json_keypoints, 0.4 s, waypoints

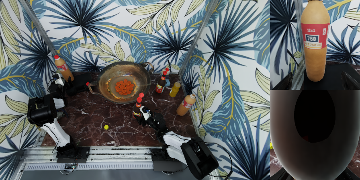R 246 -112 122, 65 72 -25, 74 -67 0, 66. L 485 478 178, 97 24 -3, 24 -97 1, 86. Camera -128 -67 902, 59 -2 -81, 2 -100 4
{"right": {"points": [168.3, -198.0, 151.6, 214.5, -83.0, 121.8, 278.2, -140.6, 121.9]}, "left": {"points": [368.2, 449.3, 181.9, 497.3, 425.9, 178.2, 472.1, 529.3, 177.3]}}

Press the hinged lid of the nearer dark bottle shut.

{"right": {"points": [158.3, -200.9, 319.3, 238.0, -115.6, 283.5, 264.6, -152.5, 283.6]}, "left": {"points": [368.1, 449.4, 182.1, 497.3, 426.2, 178.3, 471.9, 529.7, 177.3]}}
